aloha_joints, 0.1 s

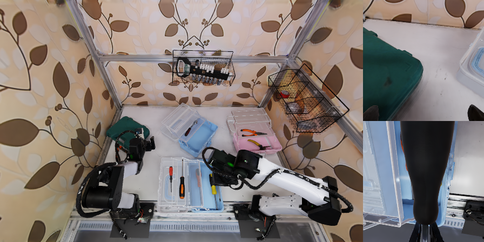R joints 64 71 68 -77 -2 63, 95 -103 174, 6 17 -98, 2 -99 -17, 6. L joints -3 81 21 36 -2 -7, 374 292 95, 91 -1 -41, 3 -99 9, 93. Camera -130 60 882, 64 1 -77, 1 -100 0
[-0.054, 1.419, 0.363, 0.628, -0.039, -0.121, 1.00, 1.111, 1.243, 1.187, -1.343, -0.028, 1.094, 0.06]

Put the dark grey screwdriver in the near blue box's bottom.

[-0.054, 1.419, 0.363, 0.628, -0.039, -0.121, 1.00, 1.110, 1.241, 1.080, -1.230, -0.028, 1.094, 0.00]
